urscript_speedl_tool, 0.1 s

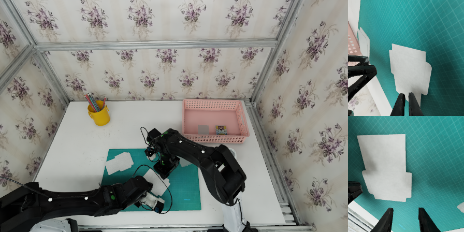R -39 823 358, -7 99 -11, 61 13 78, 33. L -107 836 310, 41 73 54, -45 68 -58, 3. Camera 881, 0 76 64, 100 0 0

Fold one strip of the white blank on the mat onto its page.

speedl(in_tool([0.015, -0.003, 0.024, 0.00, 0.00, 0.00]), a=5) # right
rq_move(168) # right
speedl(in_tool([0.000, 0.000, 0.000, 0.00, 0.00, 0.00]), a=5) # left
rq_move(247) # left
